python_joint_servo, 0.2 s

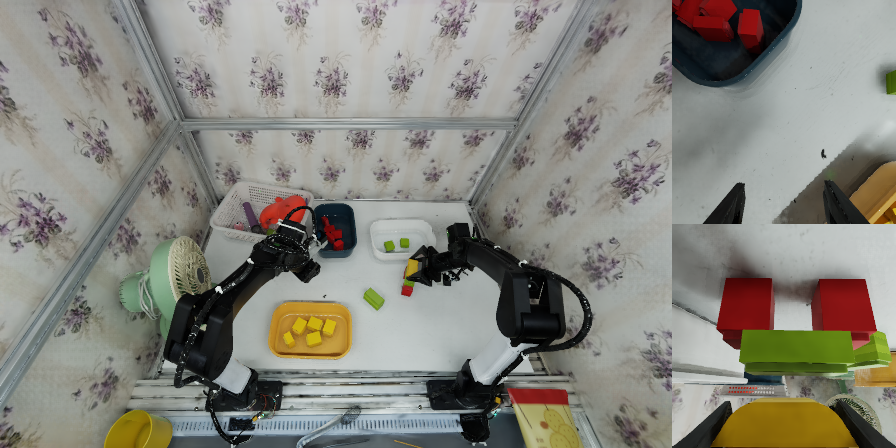R joints -4 101 65 -41 -42 108, 350 -203 91, 20 67 -71, -96 27 -1, 68. L joints -22 90 65 -38 13 21, 338 132 127, 35 -36 -86, -71 -70 0, 50. Camera -123 64 889, 64 -1 -77, -1 -100 1
right.servo_j([-0.069, 1.770, 1.139, -0.723, -0.727, 1.890])
right.gripper.move(0.068)
left.servo_j([-0.390, 1.571, 1.142, -0.657, 0.225, 0.370])
left.gripper.move(0.050)

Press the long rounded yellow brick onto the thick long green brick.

right.servo_j([-0.069, 1.768, 1.113, -0.719, -0.727, 1.891])
right.gripper.move(0.027)
